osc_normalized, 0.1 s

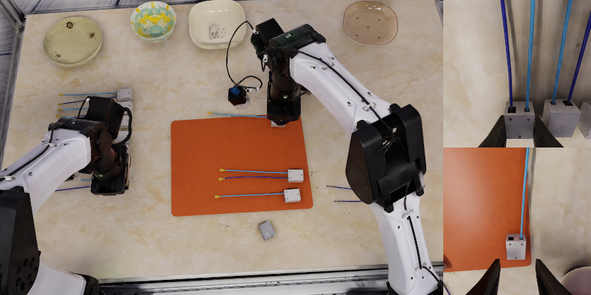R 411 -88 47, 0 -2 -100, 100 -5 0, 42. L 257 269 18, -1 -1 -100, 100 3 -1, 24. Camera 6 12 853, 37 4 -93, 1 -100 -4

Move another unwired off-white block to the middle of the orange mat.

[-0.005, 0.001, -0.046, 0.000, 0.000, 0.000, 0.10, 0.000, 0.000, 0.000, 0.000, 0.000, 0.000, 0.17]
